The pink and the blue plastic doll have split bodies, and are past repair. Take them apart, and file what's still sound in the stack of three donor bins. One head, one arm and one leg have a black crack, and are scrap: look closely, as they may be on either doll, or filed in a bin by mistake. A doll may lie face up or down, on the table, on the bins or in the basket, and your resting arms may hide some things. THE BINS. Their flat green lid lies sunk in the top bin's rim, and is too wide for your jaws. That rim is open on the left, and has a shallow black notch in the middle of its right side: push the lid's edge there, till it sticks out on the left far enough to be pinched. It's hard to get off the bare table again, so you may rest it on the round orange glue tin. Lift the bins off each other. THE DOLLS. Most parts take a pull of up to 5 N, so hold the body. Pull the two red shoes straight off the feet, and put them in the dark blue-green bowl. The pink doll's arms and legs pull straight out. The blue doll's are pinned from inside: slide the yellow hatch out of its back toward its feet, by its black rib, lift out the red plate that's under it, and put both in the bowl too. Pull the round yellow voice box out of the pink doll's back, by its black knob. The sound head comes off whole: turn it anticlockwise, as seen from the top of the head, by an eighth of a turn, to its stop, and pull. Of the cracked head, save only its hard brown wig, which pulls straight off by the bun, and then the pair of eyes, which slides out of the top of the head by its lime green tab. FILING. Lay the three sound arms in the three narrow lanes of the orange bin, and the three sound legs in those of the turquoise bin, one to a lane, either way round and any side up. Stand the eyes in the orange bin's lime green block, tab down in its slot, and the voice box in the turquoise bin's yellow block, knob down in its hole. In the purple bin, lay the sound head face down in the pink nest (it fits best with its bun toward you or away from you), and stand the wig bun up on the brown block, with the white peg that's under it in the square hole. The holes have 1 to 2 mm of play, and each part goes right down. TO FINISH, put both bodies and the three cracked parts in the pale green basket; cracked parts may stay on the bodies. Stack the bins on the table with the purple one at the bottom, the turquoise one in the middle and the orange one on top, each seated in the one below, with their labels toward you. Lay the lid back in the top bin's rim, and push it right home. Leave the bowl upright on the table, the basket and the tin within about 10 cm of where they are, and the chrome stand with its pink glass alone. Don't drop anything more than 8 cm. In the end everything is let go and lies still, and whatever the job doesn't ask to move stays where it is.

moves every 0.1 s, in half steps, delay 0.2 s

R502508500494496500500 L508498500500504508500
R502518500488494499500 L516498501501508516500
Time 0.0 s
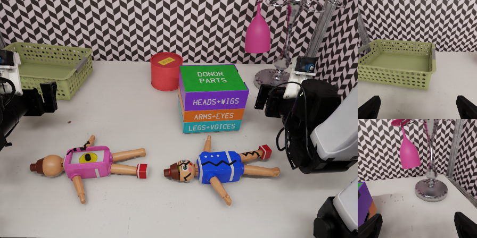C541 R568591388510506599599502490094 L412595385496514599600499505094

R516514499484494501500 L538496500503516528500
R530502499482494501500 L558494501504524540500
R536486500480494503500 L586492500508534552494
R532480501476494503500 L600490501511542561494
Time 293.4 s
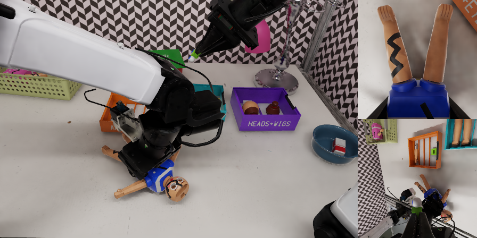C541 R511560365437576518577564497005 L484618341475593528567496574060

L458506506505502526490
L456506504505502526490
L454506504505502526490
L454504504505502526490
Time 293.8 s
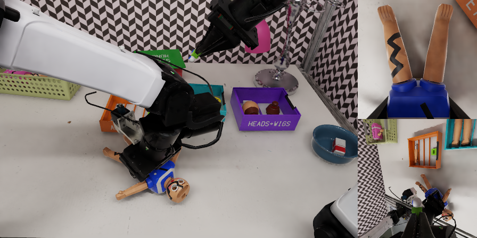C541 R511560365437576519577564497005 L485618341475593528567495574060

L458504504503502524523
L464500502501502520523
L474498499501502514520
L486502495498500508500
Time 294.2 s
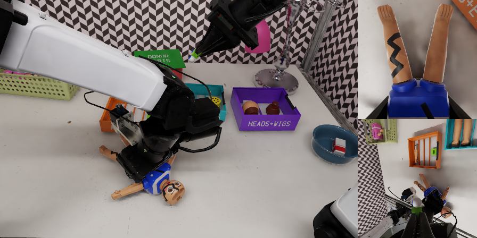C541 R511560365437576519577564497005 L481619342468590531567498574081

L492504494
L496506494
L500506494
L502508496
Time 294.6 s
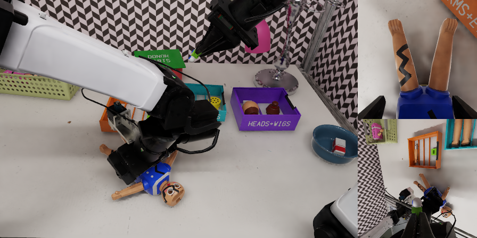C541 R511560365437576518577564497005 L479618342465588532568501574082

L502506496
L502506496
L504502496
L504502498
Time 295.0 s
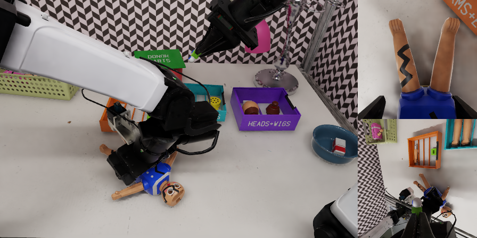C541 R511560365437576518577564497005 L479618342464588531568501574082

L504500498
hold
hold
hold
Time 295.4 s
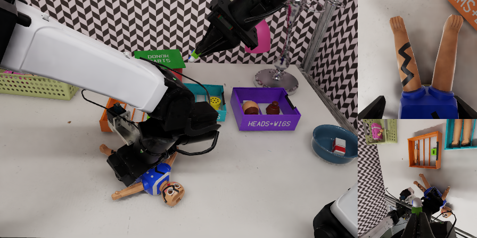C541 R511560365437576518577564497005 L479619341465589530568502574082

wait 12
R494496510510498504496 L496488500500500502500
R487492517518496511496 L490478496498502506500
R483498519527492517496 L492456496
R481496519537488524496 L496436498498502504500
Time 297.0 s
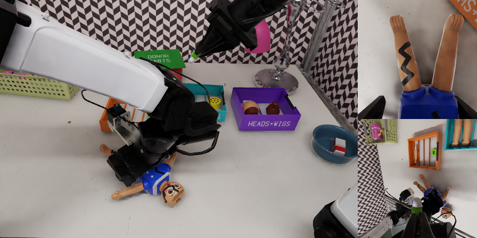C541 R510562366437575519576565498005 L479619341465589530567502574082

R483502513547484530496 L506426502498506494500
R481504513556480537496 L512424505497508488500
R479510513560480539496 L510426510493514472500
R475510517562478539496 L511430519492518460500
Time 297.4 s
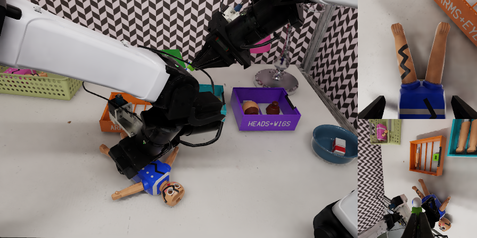C541 R509571367429567524570571509005 L481612342467589530568501573082

R471504521564478539496 L501432530489520443500
R469498523564478539496 L498440538487524431500
R467492521564480539496 L500446544488528421495
R465490520562482537496 L508450546492532416495
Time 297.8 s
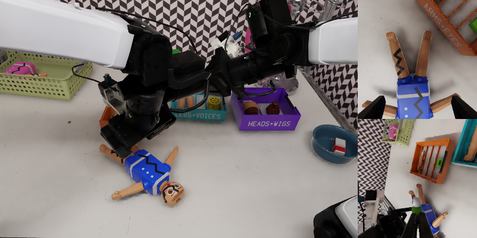C541 R508584366419551528558576528005 L479602346490596526569488571082

R463496522557482533496 L518452549494534412494
R463504522551484530496 L526450547498534410500
R459506520545486528496 L532450551500534410495
R455508516539488526496 L534446550504534410500
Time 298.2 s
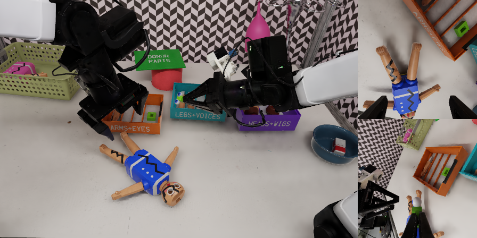C541 R504593368411535531546576546005 L473597355528594518564467570075

R449506514531490521496 L534444554506532410495
R442504509525490519496 L534448556508530410500
R446492508519492515496 L535466558508526416500
R456482510513494513496 L536482556505522424500
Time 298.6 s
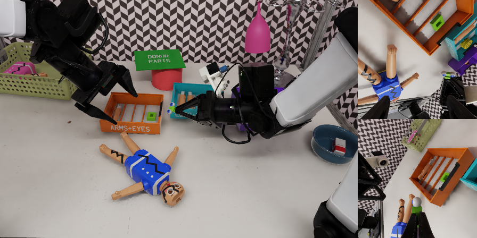C541 R499602370408526529538574556005 L473593364563576513550446568069

R469468515514498511496 L544492540505520438500
R477464517512500509496 L551494530506518450500
R483470513510502506496 L547490514508514464500
R485476511506502506496 L540488508507512474500
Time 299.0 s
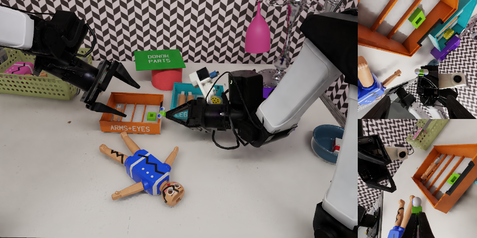C541 R495603370406522527534573560005 L476596371582556507537437568069

R485478511506502504496 L530484501509510482500
R488480509504502504496 L524484501509508486500
R490482510 L516484501509506488500
R494488508 L514486501506506490500
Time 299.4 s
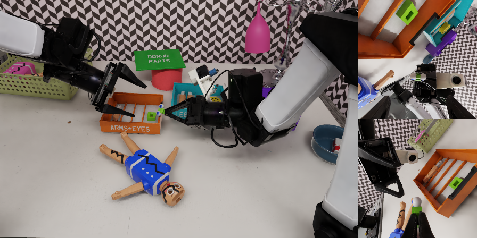C541 R494601370406520527533572561005 L479596372586551506534434567069

R498494504 L512488499506506490500
R498496502 L512490497504506490500
L510492496504506492500
L508494496502504494500
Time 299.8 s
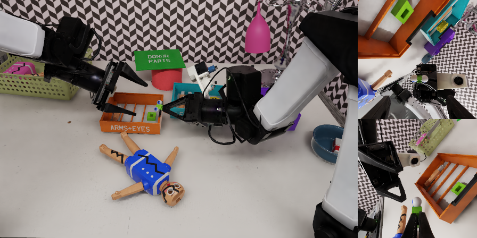C541 R493600371406519528533572561005 L480595373587549506533432566069

L504496498
hold
hold
hold
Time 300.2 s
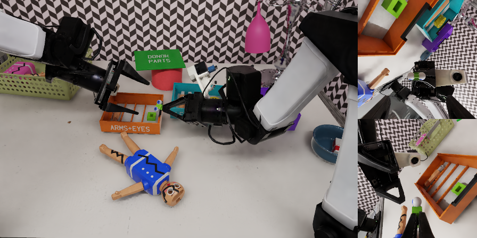C541 R493600371406519528533572561005 L481594372589546505532431564069

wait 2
L510508506502498500500
L519514513
L530520511
L536520512
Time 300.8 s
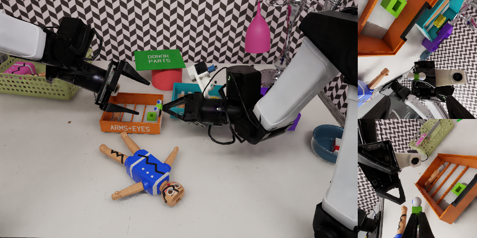C541 R493600371406519528533572561005 L482595372589545505532431564069

L534518512504496502500
L532516511504496502500
L524514511504494504500
L516512511504494504500
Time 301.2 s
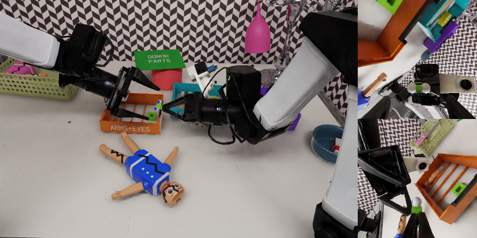C541 R493600371406519528533572561005 L489598372589545503533431565069

L507508512504494504500
L501504514504496502500
L497504512504496502500
L497502512504496502500
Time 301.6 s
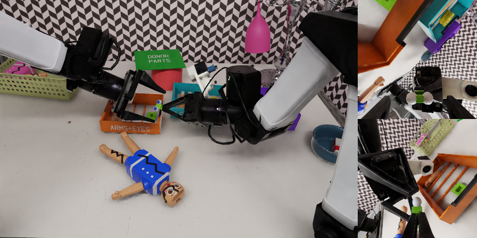C541 R493600371406519528533572561005 L491600372589545503533431565069

L497500512504496502500
L498500510504496504500
L498500510
L498500508
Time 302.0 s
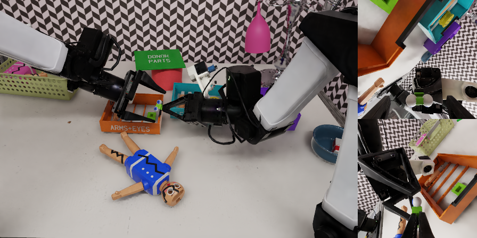C541 R493600371406519528533572561005 L491600372589545504533431565069

L498498506
L500496504
L500496502
L500496502
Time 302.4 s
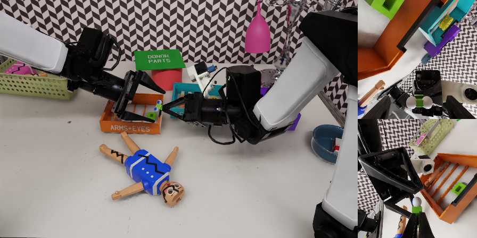C541 R493600371406519528533572561005 L490601373588547505533431565069

L500494502
L500494502
L500496500
hold
hold
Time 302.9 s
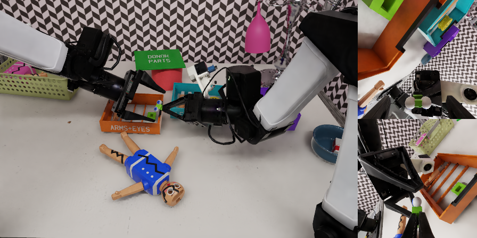C541 R493600371406519528533572561005 L491600373588547506533431564069

hold
L500498500500500498460
L500498500500500498460
L500498500500500498460
L502498498500500498470
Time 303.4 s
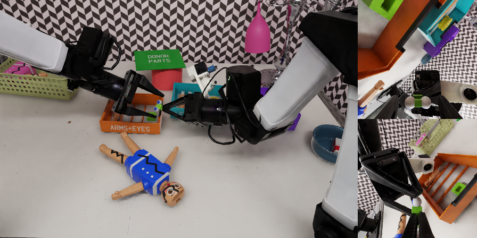C541 R493600371406519528533572561005 L490601373588547505533431565031

L502498498500500498472
L502498498500500498472
L500498500500500498472
hold
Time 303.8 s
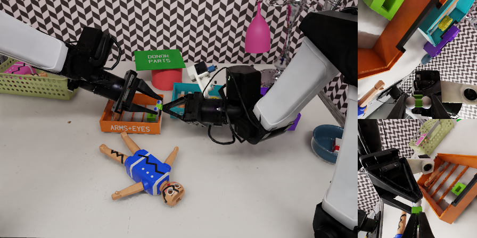C541 R493600371406519528533572561005 L490601373588547505533431565030

hold
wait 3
R500500500500500500514
R500500500500500500514
R500498500500500502511
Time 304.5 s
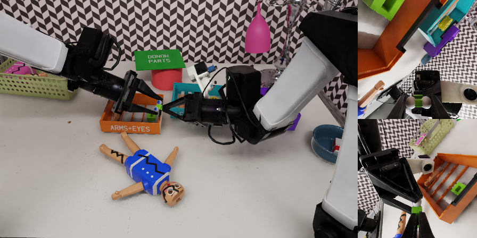C541 R493600371406520528533572561007 L491601373588547506532431565030

hold
L498504498
L498504498
L498504498
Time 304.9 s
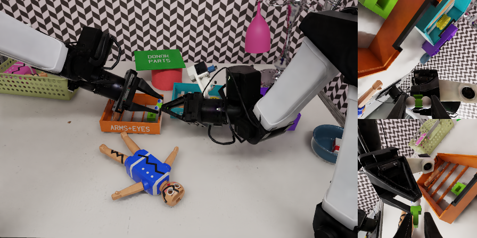C541 R493600371406519528533572561017 L491600374589545506532430564030

L498504498
L498504498
L498504498
R502504498
R502506498
